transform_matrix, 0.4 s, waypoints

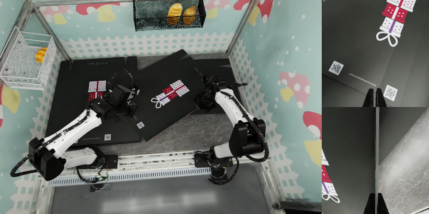R 269 -237 115, 15 16 -98, -81 -55 -22, 2. L 243 115 174, 48 -33 -81, -54 -84 2, 0. Camera -166 -7 965, 46 -2 -89, -2 -100 1
right matrix: 0.567 -0.810 0.153 0.269 -0.823 -0.546 0.159 -0.237 -0.045 -0.216 -0.975 0.115; gripper: 0.002
left matrix: 0.688 -0.545 0.479 0.243 -0.431 -0.838 -0.334 0.115 0.584 0.023 -0.812 0.174; gripper: 0.000

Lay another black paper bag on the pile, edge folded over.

right matrix: 0.395 -0.917 0.060 0.263 -0.918 -0.391 0.060 -0.265 -0.032 -0.079 -0.996 0.111; gripper: 0.000
left matrix: 0.630 -0.587 0.509 0.253 -0.444 -0.809 -0.384 0.065 0.637 0.015 -0.771 0.184
